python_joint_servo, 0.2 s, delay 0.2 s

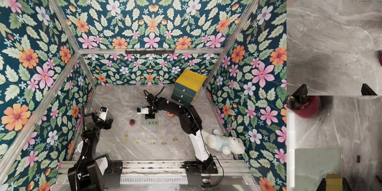R joints 38 130 100 -45 -19 -49, 361 42 30, -1 42 -91, 100 -1 -1, 20. L joints 18 59 30 -16 26 23, 294 329 124, 73 -20 -65, -26 -97 0, 69. Camera -113 62 906, 63 0 -78, 0 -100 -1
right.servo_j([0.659, 2.275, 1.753, -0.777, -0.334, -0.860])
right.gripper.move(0.020)
left.servo_j([0.319, 1.036, 0.517, -0.274, 0.452, 0.403])
left.gripper.move(0.069)

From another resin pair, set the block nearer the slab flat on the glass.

right.servo_j([0.662, 2.271, 1.739, -0.767, -0.328, -0.854])
right.gripper.move(0.000)
left.gripper.move(0.070)
